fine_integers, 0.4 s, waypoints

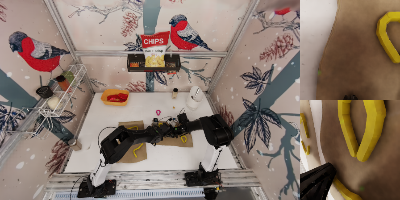R 292 -117 20, 8 82 -57, -5 -57 -82, 0. L 302 -51 17, 54 -4 -84, -9 -100 -1, 0. Camera -112 35 858, 67 -7 -74, -8 -100 2
29234,-11719,2009,-21768,955,-584,0,30211,-5143,1652,29968,-1356,8851,0

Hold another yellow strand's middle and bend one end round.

29144,-11799,1827,-21946,1057,-594,0,27493,-5878,1646,29781,-1291,8905,0
